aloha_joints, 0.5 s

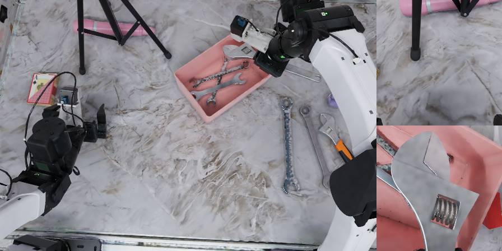R joints 13 126 115 -61 -9 -50, 484 -165 121, 28 22 -94, 88 -45 15, 22. L joints -11 82 19 32 -11 2, 356 273 70, 87 5 -49, -2 -99 -14, 93. Camera 138 -12 732, 26 2 -96, 5 -100 -1
[-0.187, 1.428, 0.337, 0.555, -0.190, 0.038, 1.00, 0.231, 2.202, 2.015, -1.065, -0.153, -0.875, 0.23]

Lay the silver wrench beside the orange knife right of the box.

[-0.442, 1.576, 0.900, -0.098, -0.036, 0.112, 0.87, 0.070, 2.202, 1.940, -0.770, -0.054, -0.419, 0.00]
